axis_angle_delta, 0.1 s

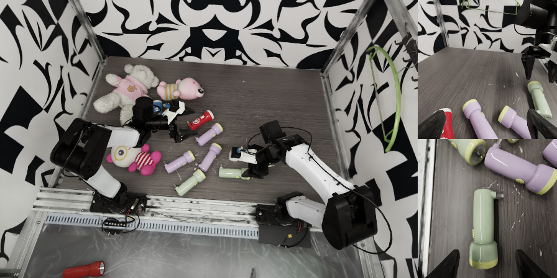R 154 -153 82, 0 50 -87, 100 0 0, 60. L 287 51 158, 18 -97 -14, -98 -19 2, 87. Camera -186 -24 918, 47 1 -88, 7 -100 2

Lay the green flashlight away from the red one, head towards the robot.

right position: -0.6 2.5 -1.1; rotation: -0.15 0.84 0.52 1.6; gripper: 6.0
left position: 0.0 0.0 0.0
